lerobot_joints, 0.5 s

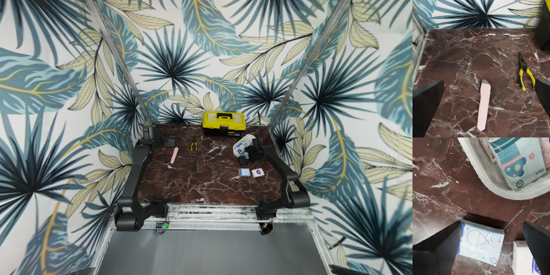R joints 5 88 62 -50 -7 -7, 308 -256 95, 23 14 -96, 23 -97 -8, 58. L joints 0 70 74 -44 1 0, 354 302 285, 76 -2 -64, -1 -100 2, 86. Camera -95 40 891, 61 0 -79, 2 -100 1
{"right_j1.pos": 5.2, "right_j2.pos": 87.7, "right_j3.pos": 61.8, "right_j4.pos": -50.4, "right_j5.pos": -6.6, "right_j6.pos": -6.7, "right_grip.pos": 68, "left_j1.pos": 0.0, "left_j2.pos": 70.0, "left_j3.pos": 74.1, "left_j4.pos": -44.1, "left_j5.pos": 1.2, "left_j6.pos": -0.4, "left_grip.pos": 100}

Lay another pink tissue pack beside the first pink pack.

{"right_j1.pos": -4.3, "right_j2.pos": 103.3, "right_j3.pos": 79.3, "right_j4.pos": -53.0, "right_j5.pos": -13.9, "right_j6.pos": -34.3, "right_grip.pos": 69, "left_j1.pos": 0.0, "left_j2.pos": 70.0, "left_j3.pos": 74.1, "left_j4.pos": -44.1, "left_j5.pos": 1.2, "left_j6.pos": -0.4, "left_grip.pos": 100}
